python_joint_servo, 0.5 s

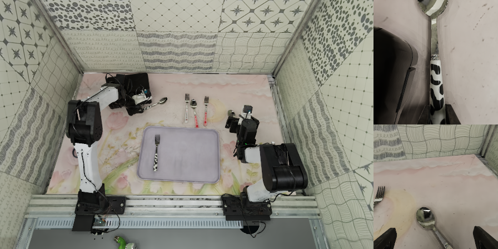R joints 3 89 20 49 9 4, 389 -308 98, 93 -11 -36, -12 -99 -1, 87. L joints -6 129 95 -41 20 53, 475 192 16, 20 -39 -90, -89 -46 1, 16. Camera -113 -36 929, 48 -2 -88, 0 -100 2
right.servo_j([0.052, 1.560, 0.356, 0.849, 0.161, 0.076])
right.gripper.move(0.087)
left.servo_j([-0.110, 2.254, 1.665, -0.715, 0.355, 0.933])
left.gripper.move(0.016)

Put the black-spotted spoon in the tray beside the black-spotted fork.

left.servo_j([-0.174, 1.988, 1.458, -0.682, 0.292, 0.745])
left.gripper.move(0.000)
